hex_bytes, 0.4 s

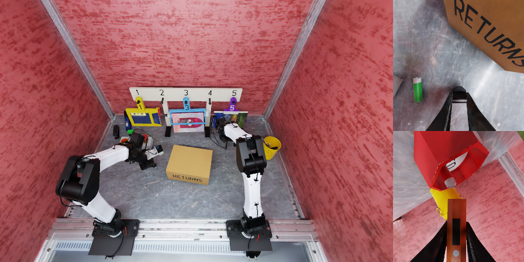R 310 761 559, 89 42 17, 8 -51 86, 28. L -246 839 444, 36 91 19, 48 -1 -88, 25. Camera 881, 0 77 63, 100 0 0

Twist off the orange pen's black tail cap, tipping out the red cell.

7CD7A565192797D7AAFFF800800800800800800793
